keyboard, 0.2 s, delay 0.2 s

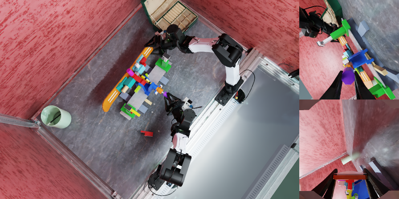R 1 1217 545, -91 39 -10, 40 87 -28, 59. L 99 1192 264, -47 23 86, -33 85 -41, 24. Camera 1323, 0 98 20, 100 0 0

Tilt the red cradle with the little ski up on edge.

R> d1 r8 i3 j4 x40 L> x24
